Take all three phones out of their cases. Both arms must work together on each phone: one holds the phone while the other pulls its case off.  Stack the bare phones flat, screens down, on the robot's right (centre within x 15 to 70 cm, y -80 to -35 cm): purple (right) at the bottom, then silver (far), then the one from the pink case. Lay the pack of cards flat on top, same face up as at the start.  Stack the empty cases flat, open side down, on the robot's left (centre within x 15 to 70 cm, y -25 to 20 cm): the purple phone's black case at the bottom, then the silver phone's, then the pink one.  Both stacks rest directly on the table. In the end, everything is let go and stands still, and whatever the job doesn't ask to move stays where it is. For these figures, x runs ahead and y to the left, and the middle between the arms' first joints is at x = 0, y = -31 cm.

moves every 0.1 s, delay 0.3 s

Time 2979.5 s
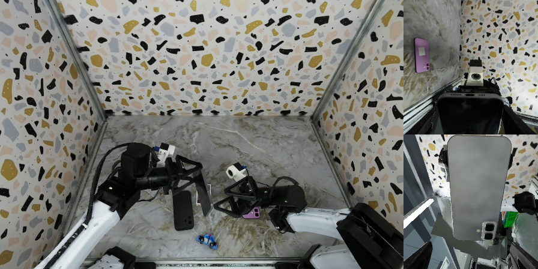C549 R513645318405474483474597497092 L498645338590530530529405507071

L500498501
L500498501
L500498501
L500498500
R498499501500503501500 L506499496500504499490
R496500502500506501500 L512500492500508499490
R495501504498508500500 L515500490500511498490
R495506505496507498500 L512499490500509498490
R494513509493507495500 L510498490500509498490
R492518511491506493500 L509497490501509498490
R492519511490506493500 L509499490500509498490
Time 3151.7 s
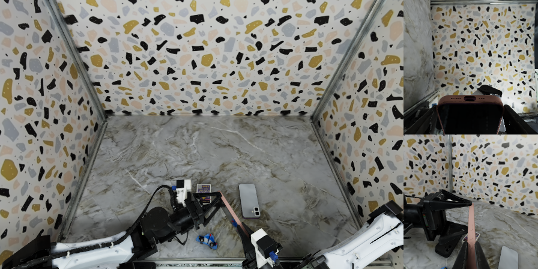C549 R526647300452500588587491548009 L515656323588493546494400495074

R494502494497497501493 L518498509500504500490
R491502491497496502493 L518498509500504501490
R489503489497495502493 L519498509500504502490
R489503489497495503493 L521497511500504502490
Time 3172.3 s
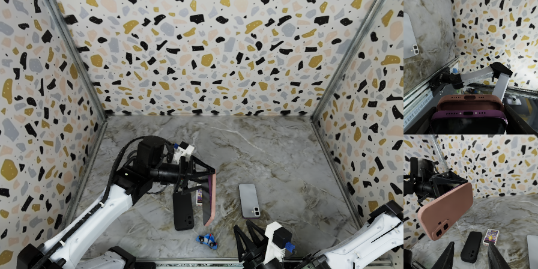C549 R526645300453499588584532545039 L507645334596526503526404502074

R491501510485482514515
R486501507485480514508
R484503505485478513500
R484506503485477513500
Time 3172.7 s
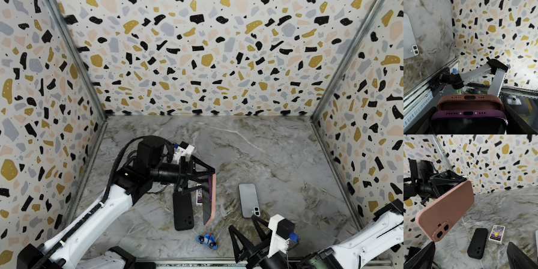C549 R527645303446503584577543547088 L507645334596526503526403502074

R484508501485476513500
R484508499484475514500
R484507498483475515500
R483505497483474516500
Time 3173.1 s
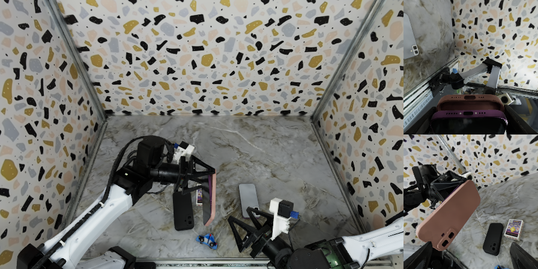C549 R526644308434507575562560550092 L507645334596526503526403502074

R483504495483473517500
R483502493483473518500
R483498491483472519500
R483494490484471520500
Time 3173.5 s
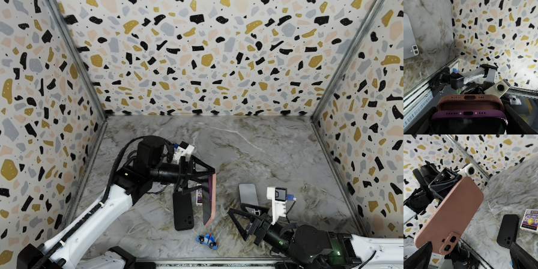C549 R524646313422508562546575547092 L507645334596526503526403502074

R484491490485471521500
R485490489485471522500
R486488489486471522500
R489484489487472523500
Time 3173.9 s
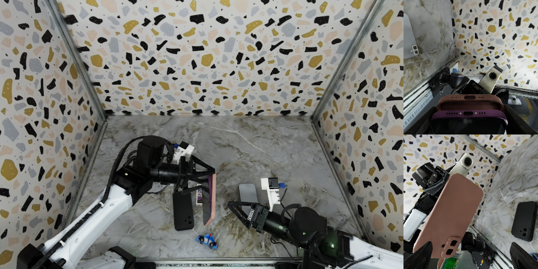C549 R522649317412508548528588537092 L507645334596526503526403502074

R491480489489473524500
R495478486495479520500
R498477486497480519500
R500475487498482520500
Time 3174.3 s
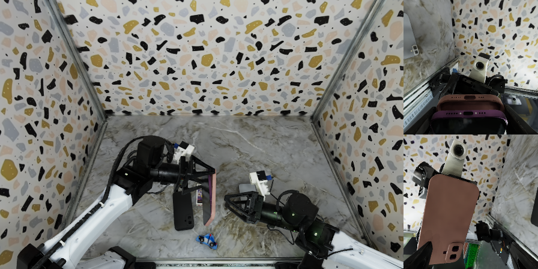C549 R518652320405503530509598520092 L507645334596526503526403502074

R501481492498484518500
R502485492497484517500
R504481492497484518500
R505480492499485517500
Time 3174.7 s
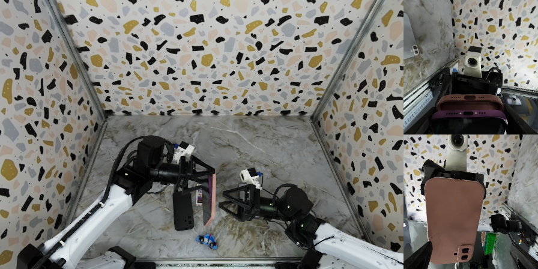C549 R515651321401493515494600507092 L507645334596526503526403502074

R507481489502489514500
R509480486506493511500
R510482486508496509500
R509488489507497506500
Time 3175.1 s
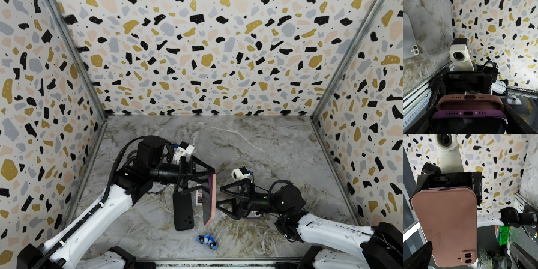C549 R513652323401484505483598493092 L507645334596526503526403502074

R508493491506498505500
R508495492506499504500
R507496494505499503500
R504496496504500502500
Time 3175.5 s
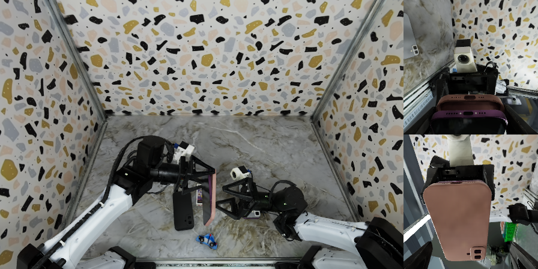C549 R513648321403478501478597494092 L507645334596526503526403502074

R503496498503500502500
R501498498
R501499499
hold
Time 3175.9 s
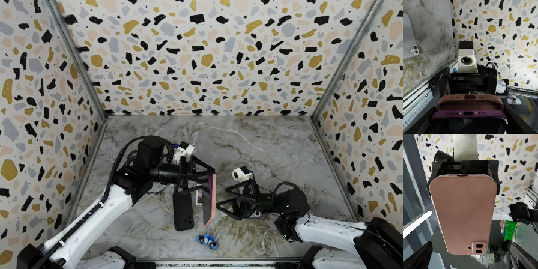C549 R515647320403475499475597497092 L507645334596526503526403502074

hold
hold
R499502501
R499502501
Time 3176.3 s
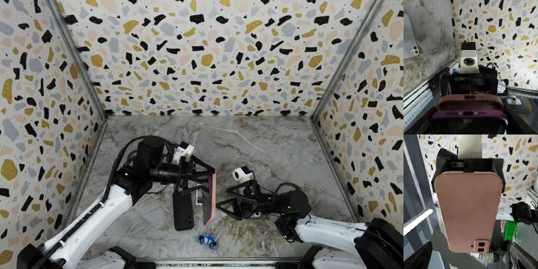C549 R515647319403474498474597498092 L507645334596526503526403502074

R495500502499502499500
R491498502498503498500
R489497503498505498500
R490496504498504499500
R490494506499505499500
R489492507499506499500
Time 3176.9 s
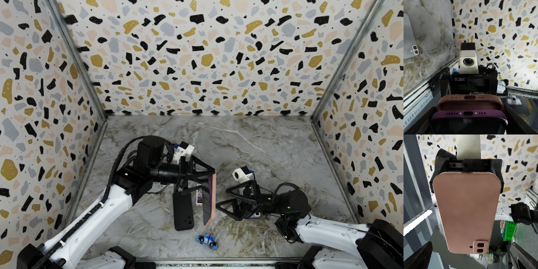C549 R515647319403475499475597498092 L507645334596526503526403502074

R488489506499506500500
R488487506500506500500
R490489507500505500500
R493490507500504501500
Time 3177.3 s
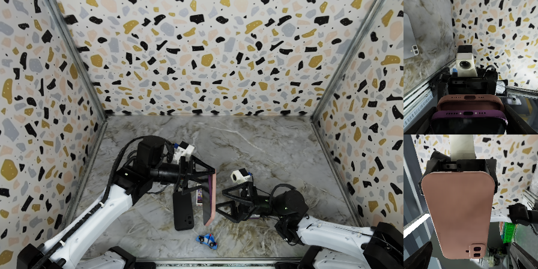C549 R512648319403478503478597497092 L507645334596526503526403502074

R495491506500503501500
R496490504
R496490503
R496489502
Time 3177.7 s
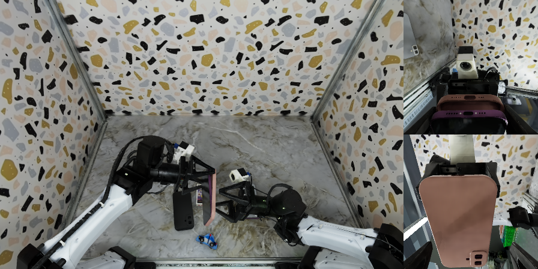C549 R511647320402479506479598496092 L507645334596526503526403502074

R497490502
R498494501
R499498501
hold
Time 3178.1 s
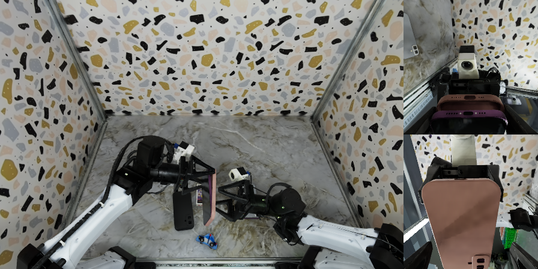C549 R510646320403478507478598497092 L507645334596526503526403502074

hold
hold
R497499499500500500494
R494498499500500500494
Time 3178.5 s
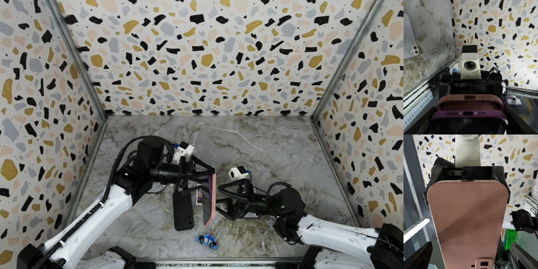C549 R510645321403478508477597497092 L507645334596526503526403502074

R495499499
R494500500
R493502501
R493502501
R496503502
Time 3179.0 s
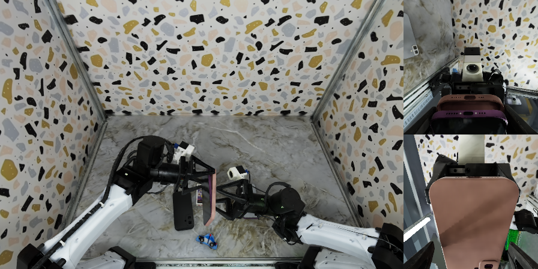C549 R508643320403477507476597498087 L507645334596526503526403502074

R498505503
R498505503
R498505502
R498505502
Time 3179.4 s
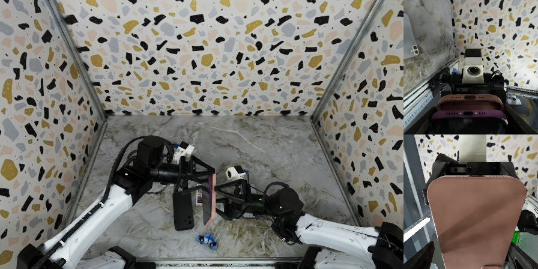C549 R507643319403477507476597498087 L507645334596526503526403502074

R499503501
hold
hold
hold
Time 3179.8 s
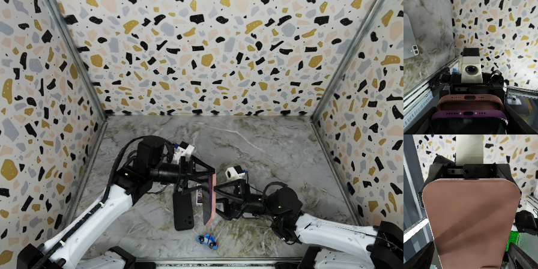C549 R507644320403477508477597497087 L507645334596526503526403502074

R500501500500500500468
R500501500500500500468
R500501500500500500482
R500501500500500500482
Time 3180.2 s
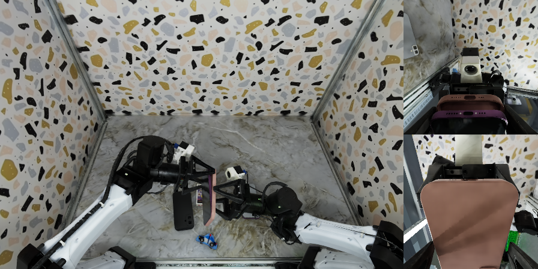C549 R507644320403478508477597497081 L507645334596526503526403502074

R500501500500500500482
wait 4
L500499500500500500514
L500499500500500500505
L500500500
R502497499
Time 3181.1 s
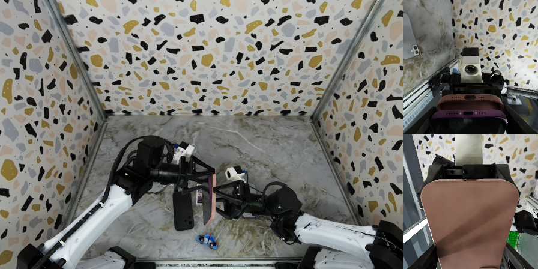C549 R507644320403478508477597497074 L507645334596526503526403502075

R501498499
R501498499
R501498499
R501498499
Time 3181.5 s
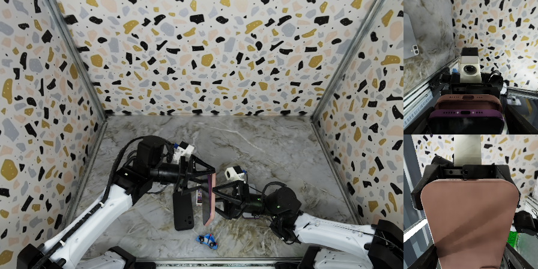C549 R506644320403478508478597498074 L507645334596526503526404502079

R501498499
hold
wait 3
L498498500
L496498499
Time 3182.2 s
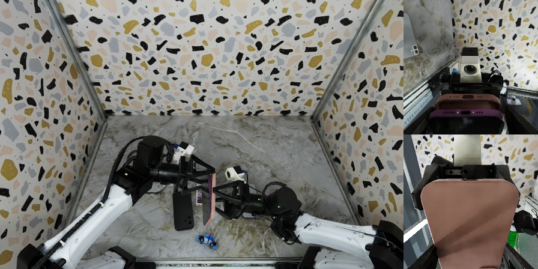C549 R506644320403478508478598497074 L507645334596526503526403502079

L494497499
L493496499
L494496499
L496496499
L497496499
L497496499
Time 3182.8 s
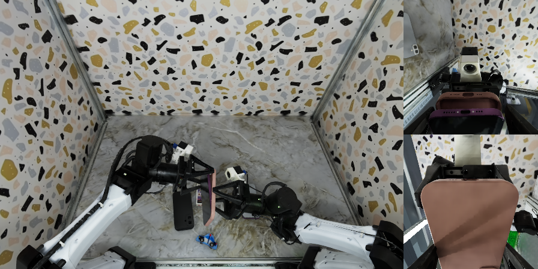C549 R506644320403478508478597497074 L506645334597526503526403502079

L497496499
L497496499
L498496499
L499496499
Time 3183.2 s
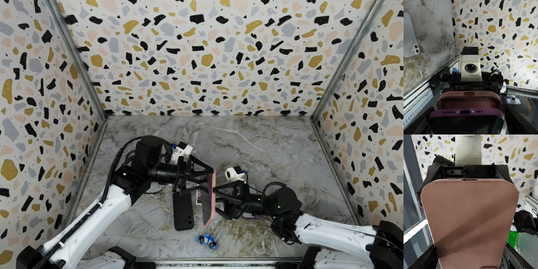C549 R506644320403478508478597497074 L506645334596526503526404502079

L500497500
hold
hold
hold
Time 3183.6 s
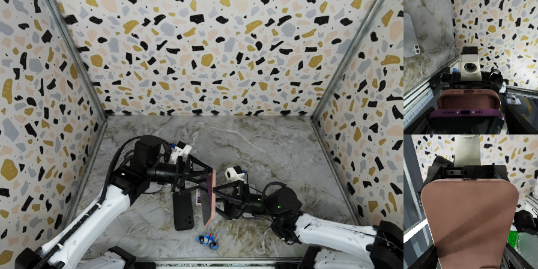C549 R506644320403478508478597497074 L505644334596526504526404502079

hold
L500499500500500500476
L500499500500500500476
L500500500500500500484
L500500500500500500484
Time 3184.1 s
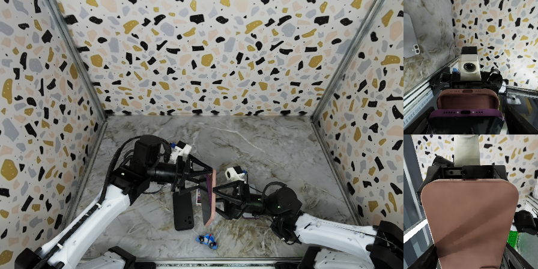C549 R507644320403478508478597497074 L505644334596526504526404502075

L501500500500500500484
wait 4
R503502500
R506503500
R509504499
R511505498
R515506498
R516508497
R514510497499498498490
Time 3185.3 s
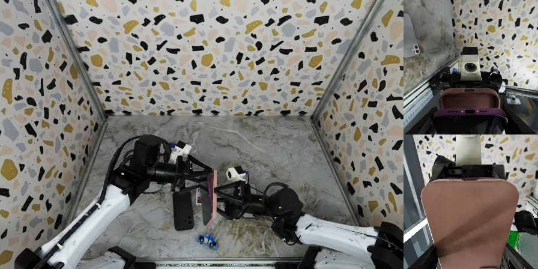C549 R508644320403477508477597498074 L505644334596526504526404502071

R512510496499497498490
R510510497498497498490
R510511497498497498490
R509510497498497498490
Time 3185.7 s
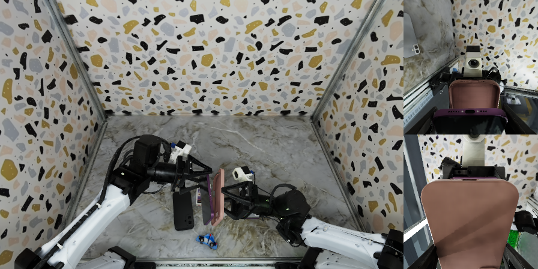C549 R512643320403475509475597499074 L505644334596526504526404502071

R509510496498498498490
R509510497498498498490
R507509497498498497490
R504509498498498497490
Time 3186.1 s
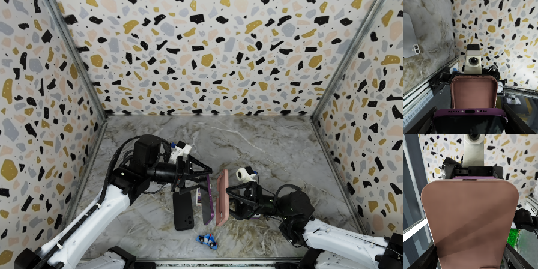C549 R515644320403475508475597499074 L505644334596526504526404502071

R501510498498498497490
R500512499497498496490
R499512500496499496490
R499512500496499496490
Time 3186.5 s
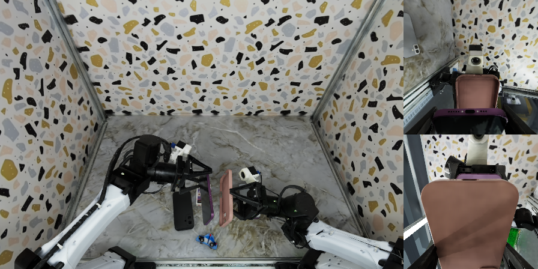C549 R518643319404474507474597501074 L505644334596526504526404502071

R499512501496499497490
R500510501497499497490
R500506501
R499504501
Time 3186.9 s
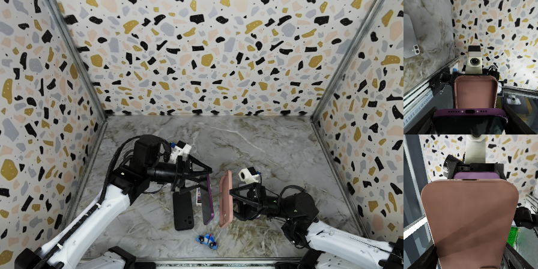C549 R517644319403475507475597500074 L505644334596526504526404502071

R499502501
hold
hold
hold
